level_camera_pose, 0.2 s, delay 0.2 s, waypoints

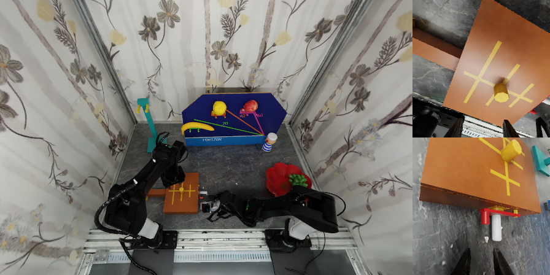R 35 864 288, -65 62 43, -1 -58 81, 24. L -143 779 331, -1 99 -12, 90 6 43, 44. Camera 912, 1 78 63, 100 -1 0
R509716322435562543499442581024 L464695333499599488590506543044

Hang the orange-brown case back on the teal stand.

R509716322435562544499442582024 L469694334498600497599503514052
